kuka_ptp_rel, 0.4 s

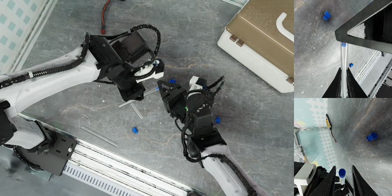R joints 39 98 38 31 -18 85, 309 6 92, 46 76 -47, -30 -36 -88, 34. L joints -31 100 71 -53 28 7, 253 64 97, -15 -46 -88, -59 -67 45, 13. Camera 155 -5 751, 15 7 -99, 39 -92 0

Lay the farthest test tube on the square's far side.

R: PTP_REL {A1 -4.08, A2 -10.27, A3 -3.17, A4 -11.52, A5 -4.86, A6 -4.66}
L: PTP_REL {A1 -0.14, A2 2.21, A3 2.57, A4 -1.08, A5 -1.18, A6 1.68}
L: GRIP(0.0)
